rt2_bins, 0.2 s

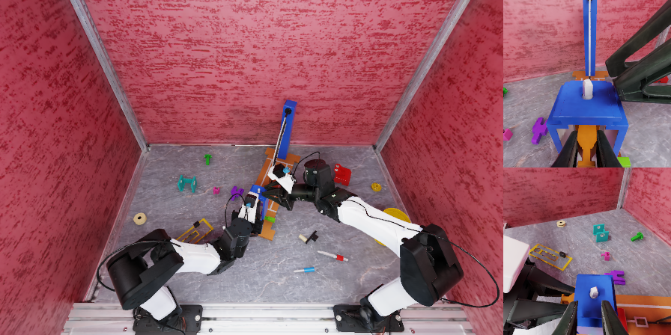R 332 2 216, 30 87 -39, 95 -32 0, 20. L 318 41 159, 93 -34 -16, -35 -94 -2, 15. Camera -127 61 893, 64 -1 -77, 0 -100 1

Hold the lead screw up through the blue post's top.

0 129 132 126 128 128 128 198 128 128 128 128 128 128 255
